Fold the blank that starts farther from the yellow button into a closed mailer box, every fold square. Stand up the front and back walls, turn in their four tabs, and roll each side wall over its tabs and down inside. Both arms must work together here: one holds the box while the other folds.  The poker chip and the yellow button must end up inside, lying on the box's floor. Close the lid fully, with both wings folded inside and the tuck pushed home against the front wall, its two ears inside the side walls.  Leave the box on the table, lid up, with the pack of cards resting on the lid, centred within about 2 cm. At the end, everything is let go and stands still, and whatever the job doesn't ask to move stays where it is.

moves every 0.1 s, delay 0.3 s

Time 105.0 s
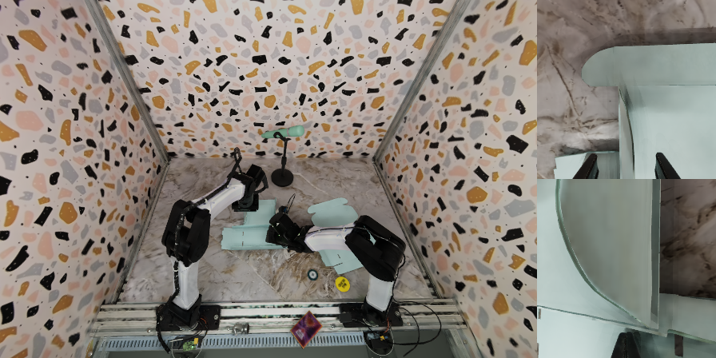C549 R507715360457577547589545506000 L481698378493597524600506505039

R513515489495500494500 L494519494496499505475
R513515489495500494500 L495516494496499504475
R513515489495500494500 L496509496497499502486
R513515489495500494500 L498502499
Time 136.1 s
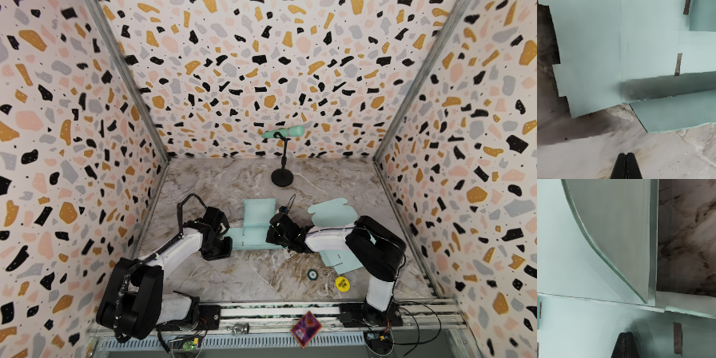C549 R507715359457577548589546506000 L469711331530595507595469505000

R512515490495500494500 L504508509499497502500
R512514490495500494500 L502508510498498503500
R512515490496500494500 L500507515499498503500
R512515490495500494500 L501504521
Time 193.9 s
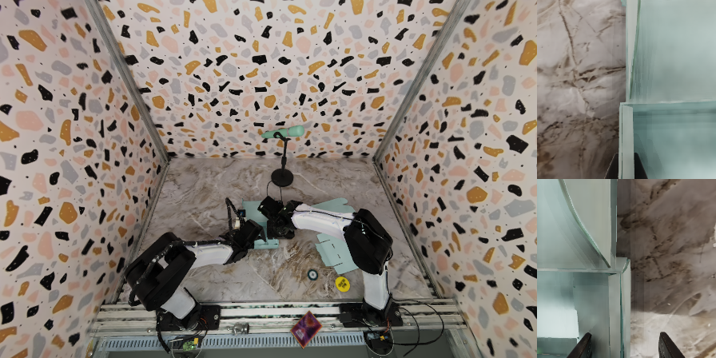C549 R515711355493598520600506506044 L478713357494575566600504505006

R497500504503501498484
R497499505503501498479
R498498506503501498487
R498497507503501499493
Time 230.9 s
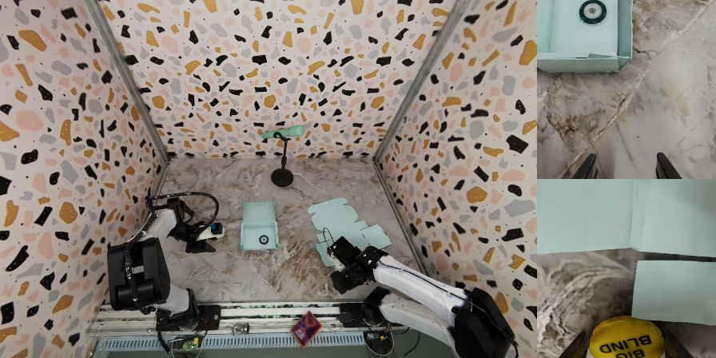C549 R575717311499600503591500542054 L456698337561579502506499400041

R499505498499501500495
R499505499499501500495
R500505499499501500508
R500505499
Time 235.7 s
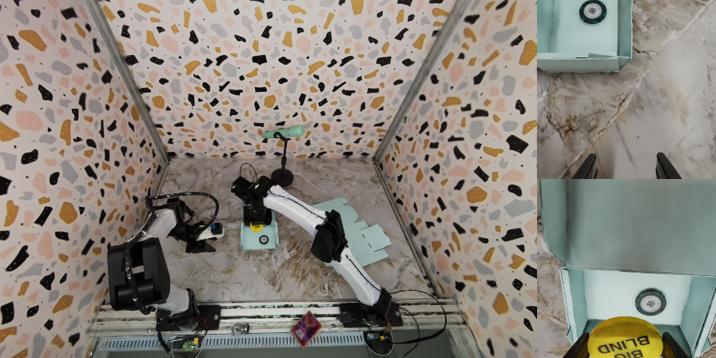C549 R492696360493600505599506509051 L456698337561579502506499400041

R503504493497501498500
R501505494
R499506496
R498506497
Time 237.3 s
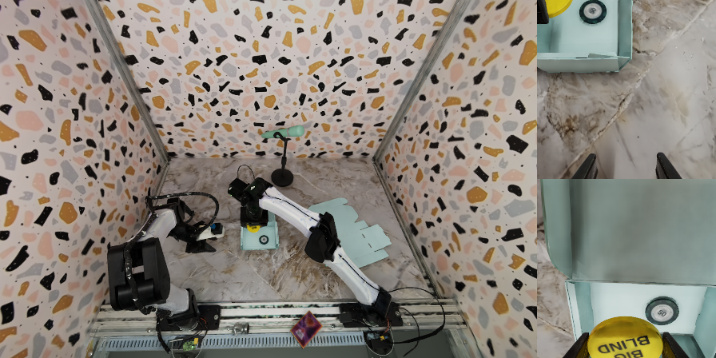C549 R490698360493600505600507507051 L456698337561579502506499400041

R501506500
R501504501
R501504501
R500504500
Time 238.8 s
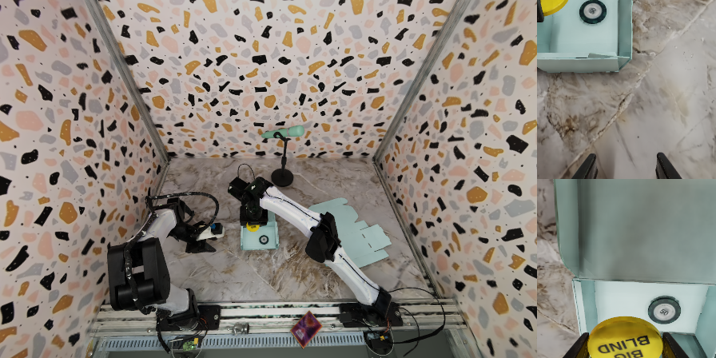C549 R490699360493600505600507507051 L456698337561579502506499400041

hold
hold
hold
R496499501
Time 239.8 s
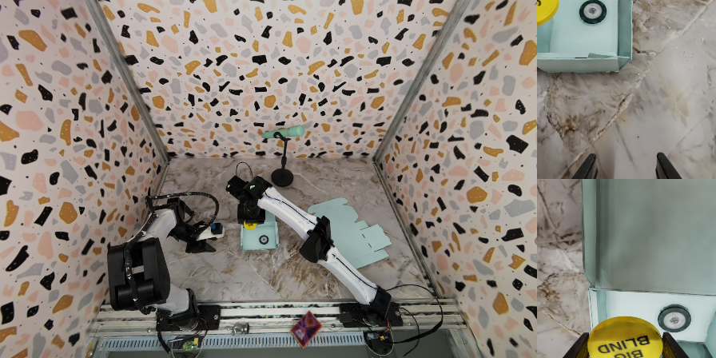C549 R487702362492600505599507507051 L456698337561579502506499400041

R500523500498501497500
R499521500
R499512501
R498504502
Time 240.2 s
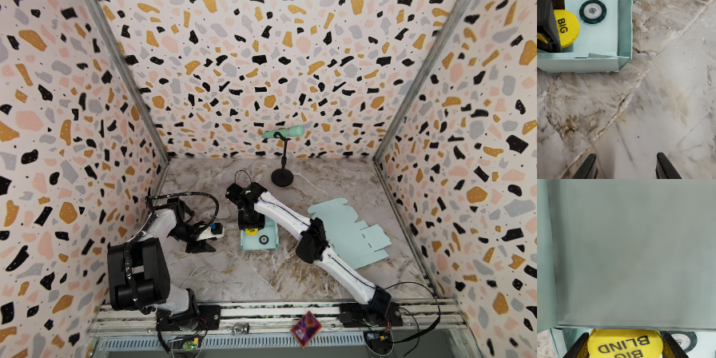C549 R489712361499600500600501507051 L456698337561579502506499400041

R500503501
hold
R499494501501501502514
R498494501501501501509
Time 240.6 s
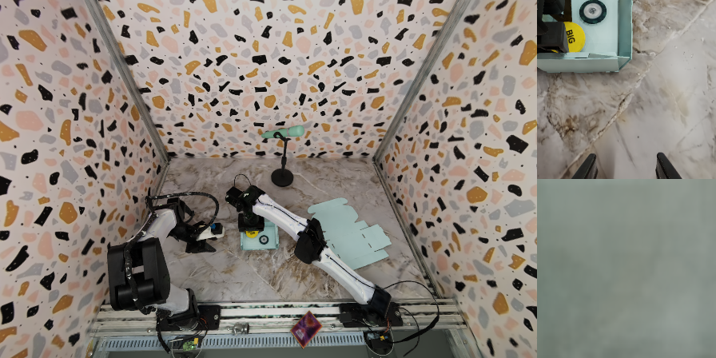C549 R489716361501600499600499507051 L456698337561579502506499400041

R498494501
R498494501
R502502499
R504507497498500498500
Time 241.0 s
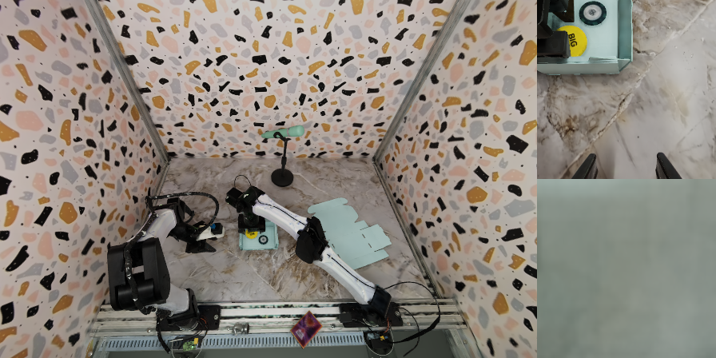C549 R488714362498600501600502506061 L456698337561579502506499400041

R503507498
R503494500500500500500
R501477502502499503500
R498459504504499506500
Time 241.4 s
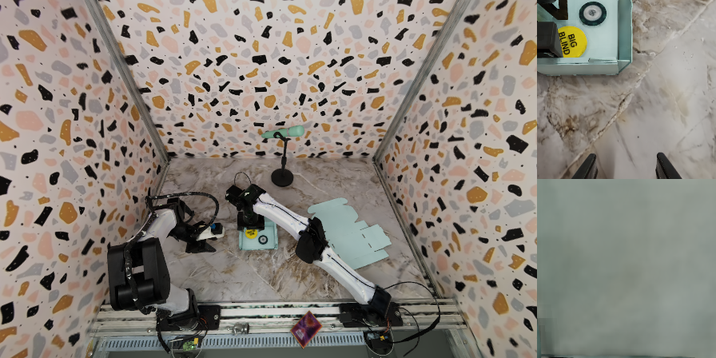C549 R488714361499600500600501506061 L456698337561579502506499400041

R498445505506499508500
R497435505508499511500
R500433503509499512500
R515440499504494507500
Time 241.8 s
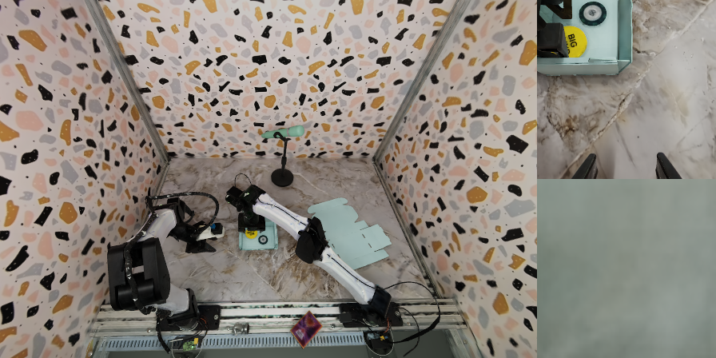C549 R488711361498600501600502506061 L456698337561579502506499400041

R529448496499489504500
R534460495496488501500
R525469503500488506500
R513479508503488510500
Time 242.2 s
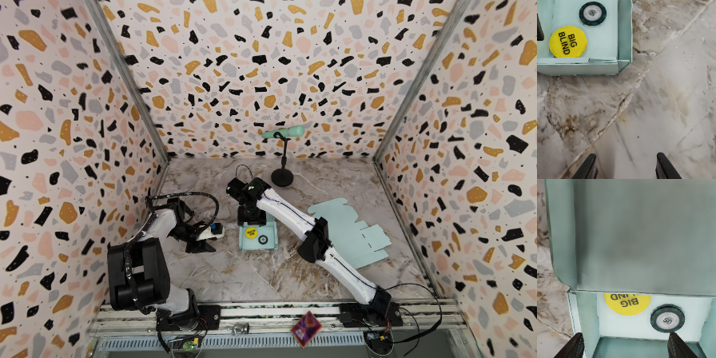C549 R494698359497600500599503510061 L456698337561579502506499400041

R511487504504488510500
R505484507506488513500
R503480511507488515500
R503478512508488515500
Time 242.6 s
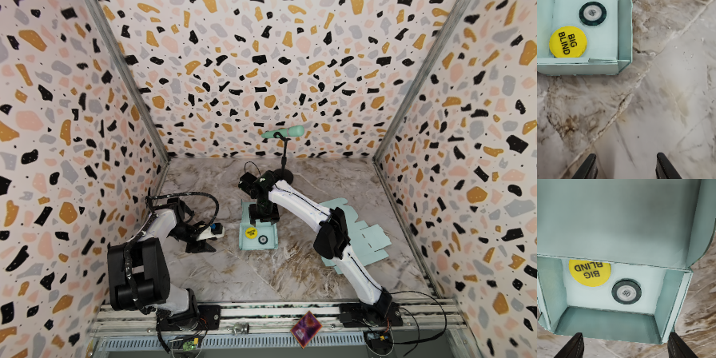C549 R502696358497600495598504518061 L456698337561579502506499400041

R505479512508488514500
R506481510507488514500
R510481509507485516500
R515481509508482518500
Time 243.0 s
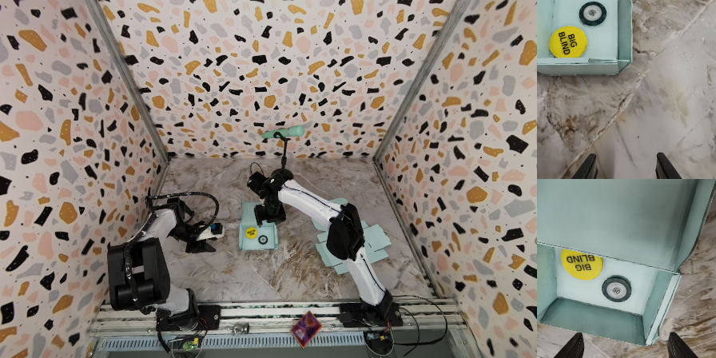C549 R506695359489599497596511527061 L456698337561579502506499400041

R516480509508482518500 L515501500500500501500
R512479510509483518500 L530502500500500502500
R507480510509483518500 L541503501500500503500
R501483507508486514500 L528502503501497503500
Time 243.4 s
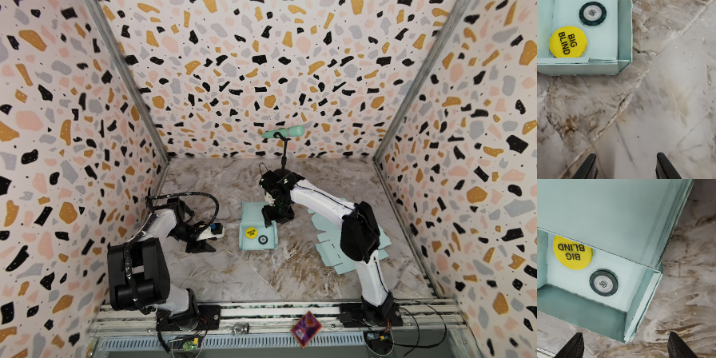C549 R513695359480598495591520537061 L456698337561580502506498400041

R499486509509486514495 L527503507501494504500
R498488511510486514495 L530505508501494504500
R501489512511485515495 L540505506501495505500
R499486512511489513495 L527504508501495504500
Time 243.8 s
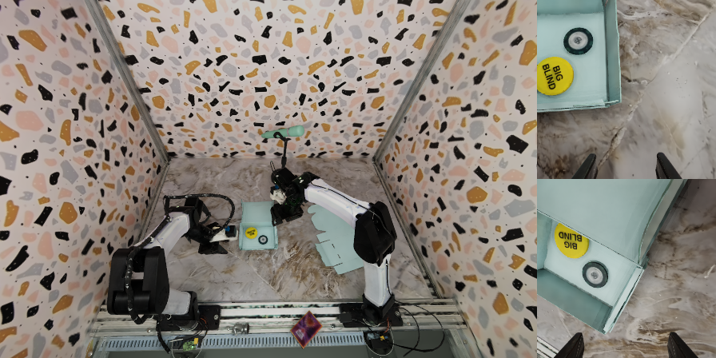C549 R517693361471596496583528548059 L468699336559581500503498400041

R498485513512488513495 L526503511502493504500
R497485513512487514495 L529503512503493505500
R499487514513485515495 L540504510503495505500
R499486512511489513495 L530503511503495504500
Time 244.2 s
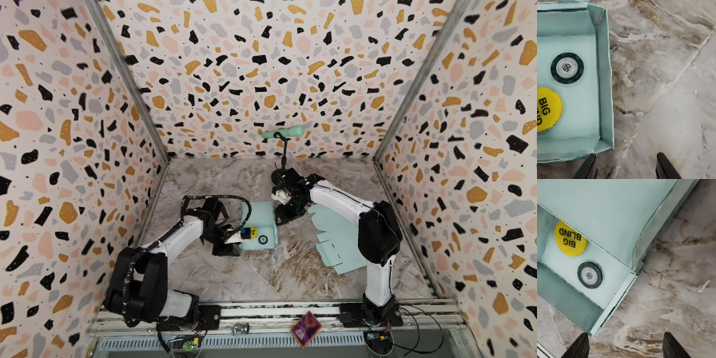C549 R519695363465593496576531557052 L479700335556583498502495400041

R500487514513486515495 L514501516503493502500
R500486515514483517495 L504498519504493501500
R503488517516480519495 L502497518505495500500
R505489520517479520495 L502497517505497500500
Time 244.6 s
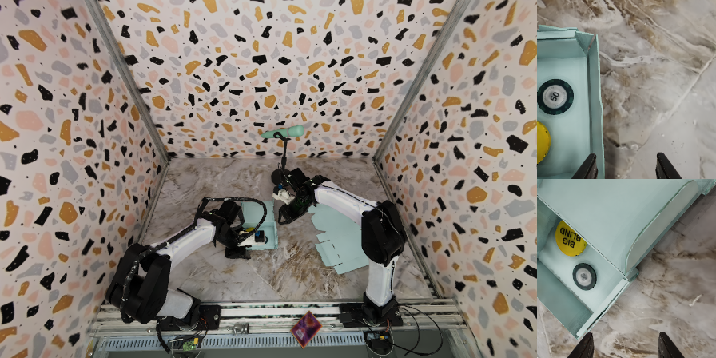C549 R521697365458591497568533565045 L489702333552585496502494400041

R503488519518478521495 L502497516505498500500
R502488518519477521495 L502497513504498500500
R501490517519476521495 L501498509503499500500
R502494516518476520495 L500500504
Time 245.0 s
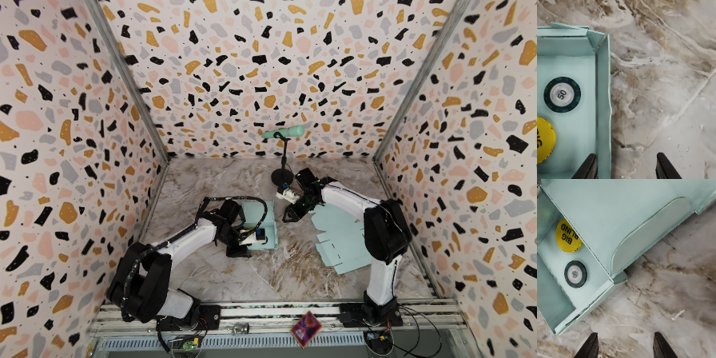C549 R525699369447585497553535577038 L489701335552586499505496400041

R496503515518478520495
R491513513518479519495
R486516512520481520495
R484516513521482520495
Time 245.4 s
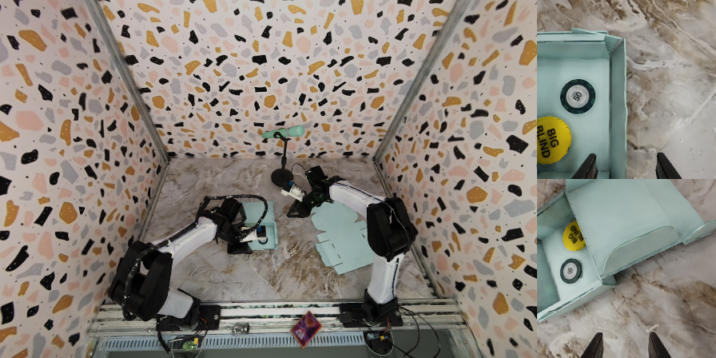C549 R527700375433575497530530591030 L489701337551586502506498400041

R487506512517487517495
R488502514517488516495
R489500514516489515495
R491503512515489515495
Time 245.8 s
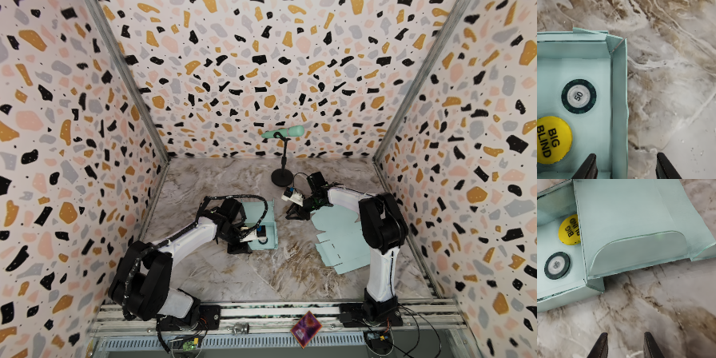C549 R524707377425566496513521597023 L489701337551586502506498400041

R494502508511492512495
R495500506510493511495
R495498505509493511495
R495499506509493511495
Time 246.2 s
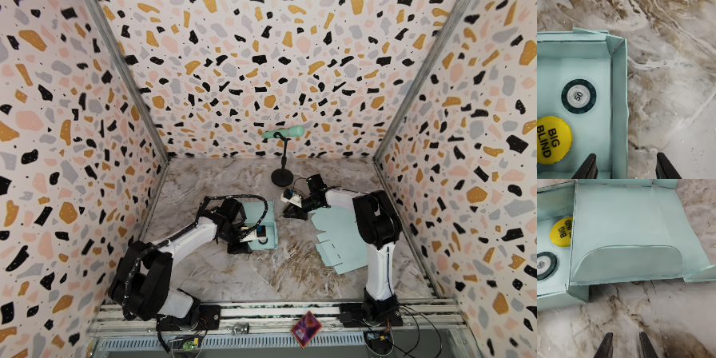C549 R522710380420560497505512599016 L489701337551586502506498400041

R496502505508493510495
R496502506509493510495
R495500506509494510495
R496496505508495509495
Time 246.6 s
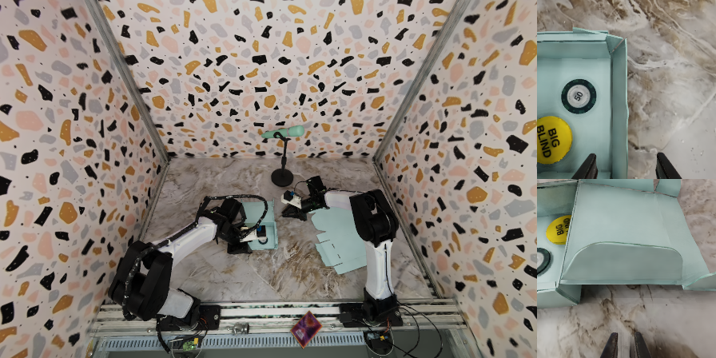C549 R521712381417556496500507600009 L489701337551586502506498400041

R497493504506496508500
R499492503504497506500
R499493502503497506500
R500493502503498505500
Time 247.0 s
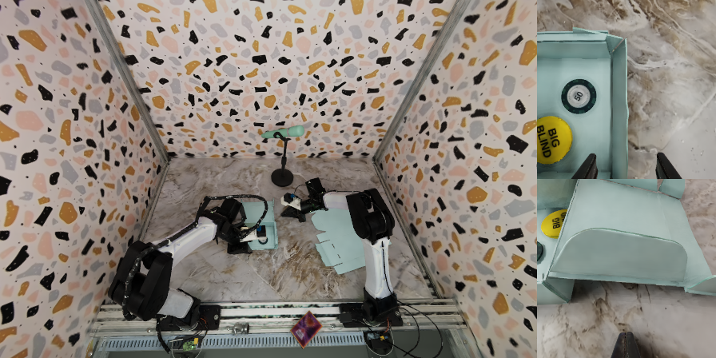C549 R520714382415553496497502600000 L489701337551586502506498400041

R500493502503498505500
R500494502502498504500
R499496501501499503500
R499498500
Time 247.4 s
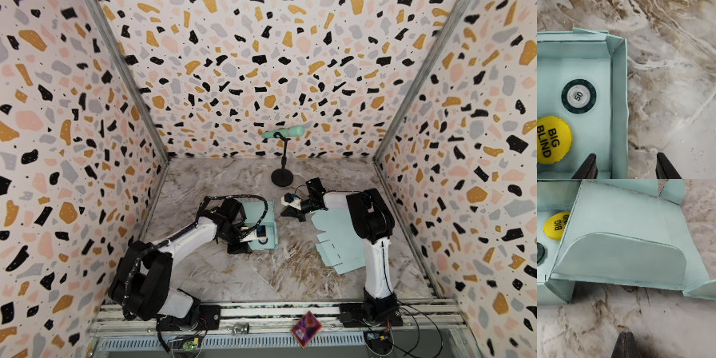C549 R520713382414551496495500600000 L489701337551586502506498400041

hold
hold
hold
hold
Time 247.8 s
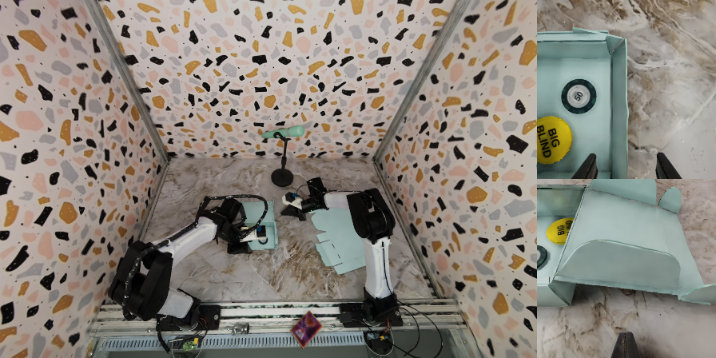C549 R520712382413549495494499600000 L489701337551586502506498400041

R490501500 L500506499506500500500
R480500501 L501513499512500500500
R471500502 L501518499517500501500
R465498503 L502516503522500501500
R463496506 L505509510525500500500
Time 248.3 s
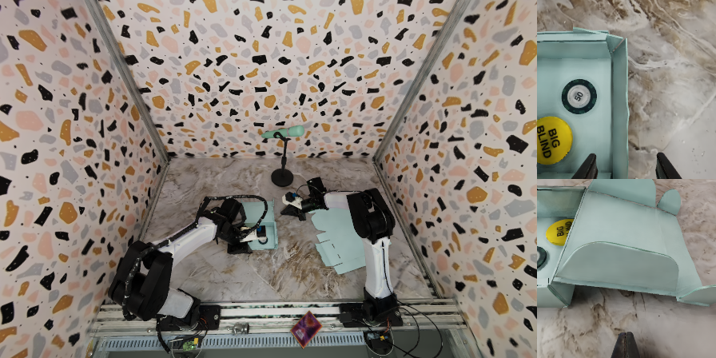C549 R518713382412548495494500600000 L488705336551586504506501400041

R466496509502503498500 L505506514526499499500
R478498510502504498500 L506503517527498499500
R488499510502504498500 L506502517527498499500
R495499509502504498500 L506497517521498498500
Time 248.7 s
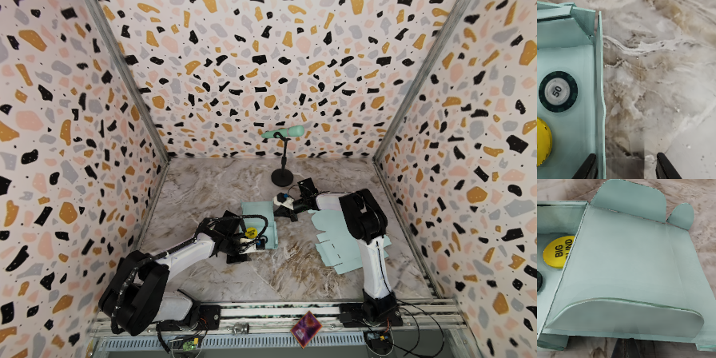C549 R508712381412547492491501600000 L488711334549585518503519402041

R497499509502504498500 L505493516516497497500
R497499508503504497500 L505490515511497497500
R497499508503503497500 L504491510508498498500
R498498507503503498500 L503493507506498498478
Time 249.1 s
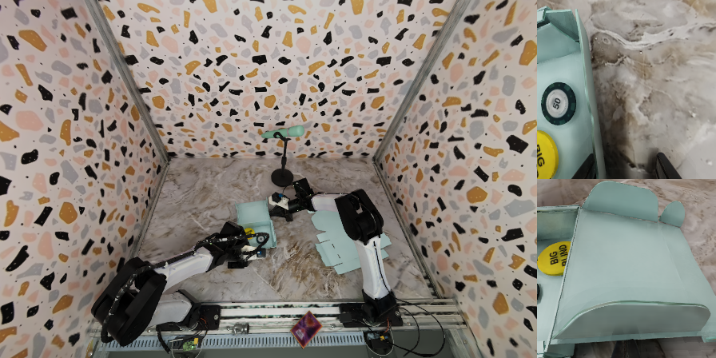C549 R506712381412547492492502600000 L489713335549582529502532405041

R498497505 L503493506506498498478
R498498502 L503494505504498498488
R499498500 L502497503503499499500
R499498499
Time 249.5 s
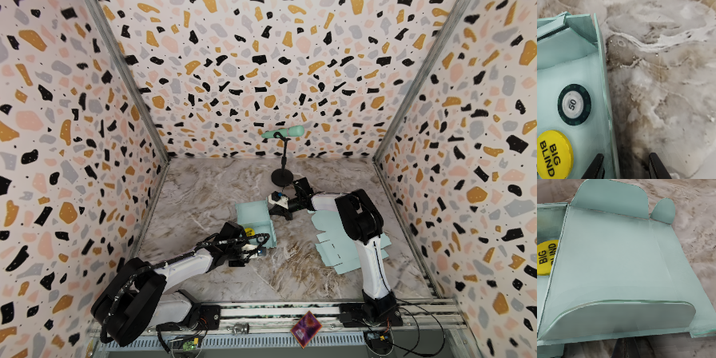C549 R506712383413549496496500600000 L489712337549580534504537407019

R500498499
R500498499 L499501499499500500481
R500498499 L499501499499500500481
R500498499 L500501499499500500495
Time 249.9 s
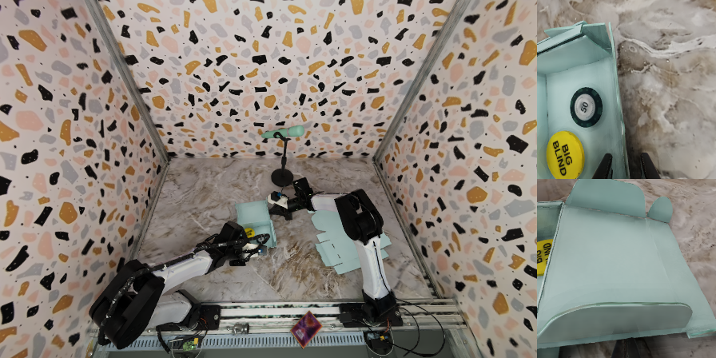C549 R506713383413549497496499600000 L490711338549579537505540408019

R499497498 L501503495499503501500
R499497498 L501503495499503501500
R499497498 L501503495499503501500
R499497498 L501502497492503500499
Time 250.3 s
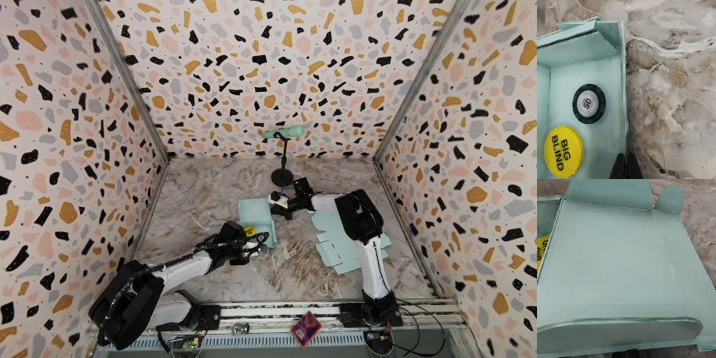C549 R506713384413550497497499600000 L490710339549578539508540409001

R499497498 L500502499486503500499
R499497498 L500502500480503499499
R499498498 L501503499477504499499
R499498498 L500503497476503499500
R499498498 L500503496475503499500
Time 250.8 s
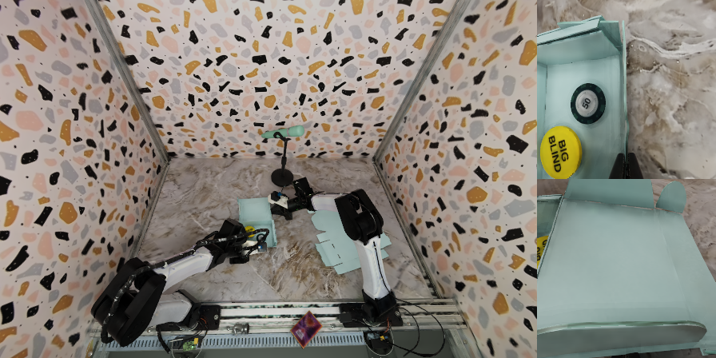C549 R506713384413550497497499600000 L490710341550581530508530405001

R497487502 L499504495475502499499
R496476507 L498504495474502500499
R494465509500497501500 L497504493481501500499
R492456512501494501500 L497503491487501501499
